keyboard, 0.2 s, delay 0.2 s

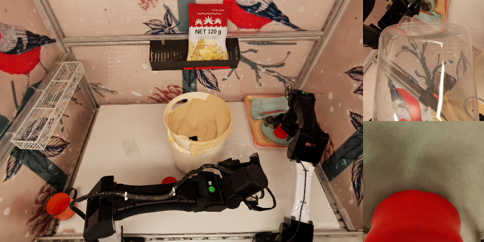R 493 845 621, 0 100 1, 47 1 -88, 84. L 189 583 328, 45 38 81, -79 59 16, 75. Camera 876, -2 77 64, 100 2 0

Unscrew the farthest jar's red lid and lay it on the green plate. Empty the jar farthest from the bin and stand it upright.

R> a4 r14 w5 i3 e3 l1 x1 L> f24 s1 q1 j5 x11
